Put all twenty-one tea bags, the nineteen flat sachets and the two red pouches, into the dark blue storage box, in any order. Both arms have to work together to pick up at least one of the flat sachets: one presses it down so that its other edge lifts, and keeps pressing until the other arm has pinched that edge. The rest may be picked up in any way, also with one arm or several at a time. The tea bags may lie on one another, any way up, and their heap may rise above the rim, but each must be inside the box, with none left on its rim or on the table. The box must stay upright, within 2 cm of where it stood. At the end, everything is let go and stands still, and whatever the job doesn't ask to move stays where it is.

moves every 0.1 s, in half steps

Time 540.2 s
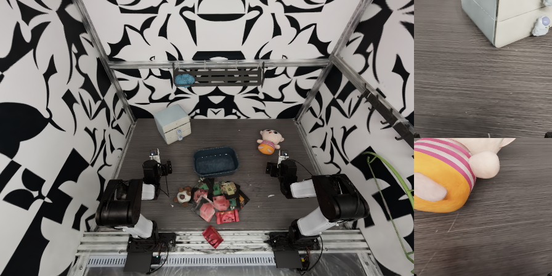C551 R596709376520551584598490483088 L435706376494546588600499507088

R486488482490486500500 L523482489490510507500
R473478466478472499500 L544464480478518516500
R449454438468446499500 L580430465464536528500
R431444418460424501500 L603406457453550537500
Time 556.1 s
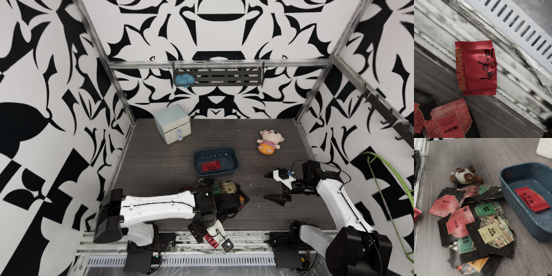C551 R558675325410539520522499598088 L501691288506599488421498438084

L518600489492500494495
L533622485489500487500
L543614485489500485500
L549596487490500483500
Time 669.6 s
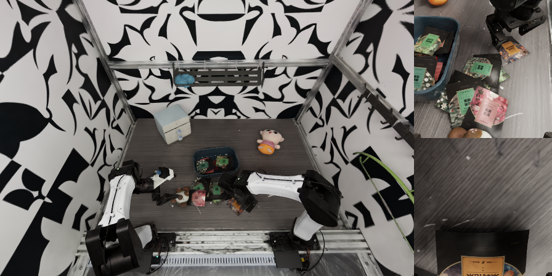C551 R541714327518597515570498429087 L467676328587546520523499403087

R504518501
R500520500
R499518502
R497518500
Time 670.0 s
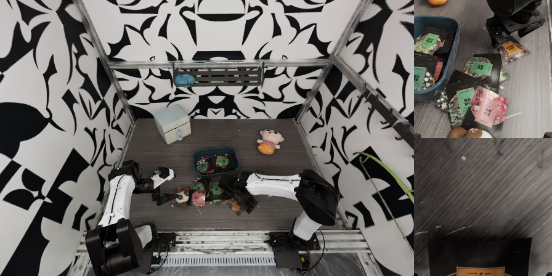C551 R541717327518597515570498429087 L467676328587546520523499403087

R499516502
R500514500
R501514498
R502514497
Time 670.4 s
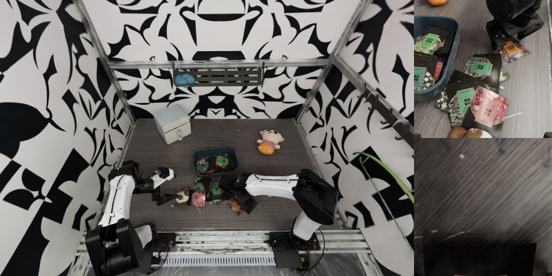C551 R541719327518597515570498429087 L467676328587546520523499403087

R502516497
R501510498
R501508498
R501508498500502500495
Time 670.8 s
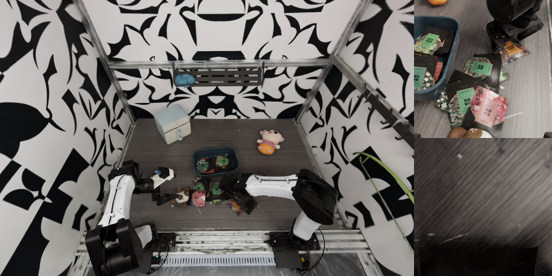C551 R541720327518597515570499429086 L467676328587546520523499403087

R502508497500502500495
R502506497498502499495
R504506495498502499495
R502506494498502499495
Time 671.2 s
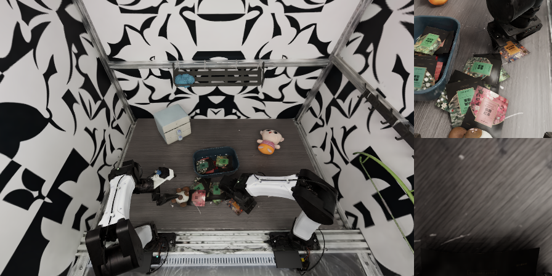C551 R541720327518597516570499429081 L467676328587546520523499403087

R502506494498502499495
R502506494498502499495
R502506497498502499495
R502506497498502499495
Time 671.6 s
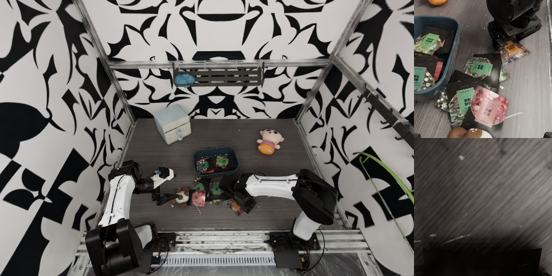C551 R541720327518597516570499429076 L467676328587546520523499403087

R502506497498502499495
R502506494498502499509
R501506496
R502506494
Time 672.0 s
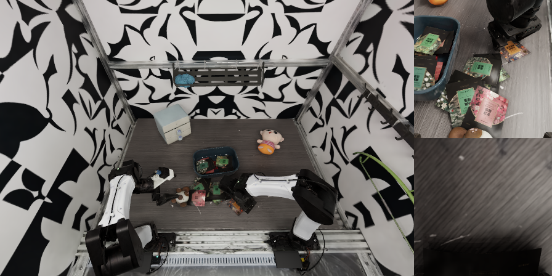C551 R541720327518597516570499429076 L467676328587546520523499403087

R502506497
R502506497
R502506497
R502506494
R502506494
R504506495
R502476497
R502446497
R500410500
R492378507500500503500
R489346519499484504500
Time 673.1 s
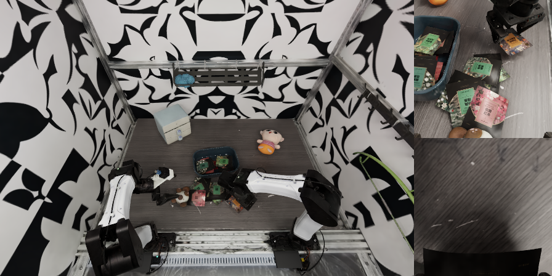C551 R540712328519597516570498429076 L467676328587546520523499403087

R493334522494468501500
R491350553491446499500
R483374577488430496500
R473424609486418495500
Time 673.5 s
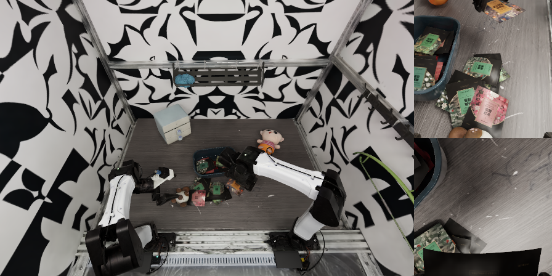C551 R536688339511597521581503441076 L467676328587546520523499403087

R457472627483408493500
R443500639485402494500
R433500646488400499500
R433498629493406502500
